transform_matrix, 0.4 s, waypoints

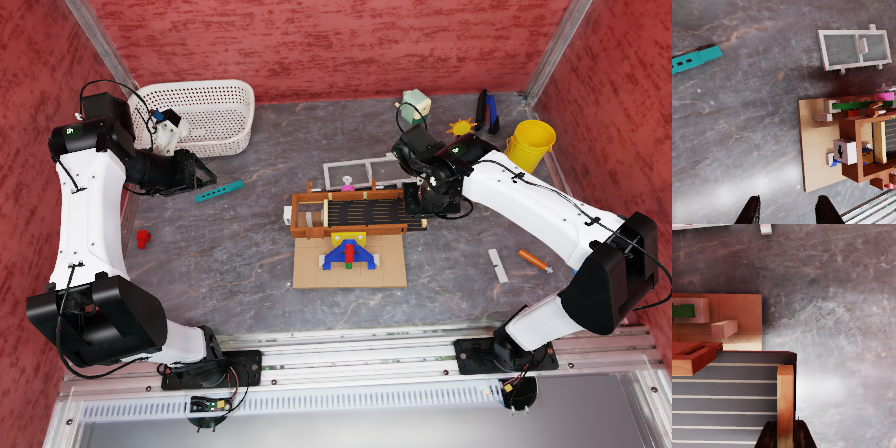R 272 -152 150, 27 -5 -96, -4 -100 4, 8. L 308 283 243, 36 -45 -81, -13 -89 44, 31. Camera -133 34 831, 49 0 -87, -5 -100 -2
right matrix: 0.962 -0.038 0.270 0.272 -0.027 -0.999 -0.046 -0.152 0.271 0.037 -0.962 0.150; gripper: 0.008
left matrix: 0.923 -0.129 0.362 0.308 0.053 -0.890 -0.453 0.283 0.380 0.437 -0.815 0.243; gripper: 0.031

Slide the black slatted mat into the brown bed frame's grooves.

right matrix: 0.964 -0.037 0.265 0.274 -0.023 -0.998 -0.057 -0.135 0.267 0.048 -0.963 0.151; gripper: 0.000
left gripper: 0.032
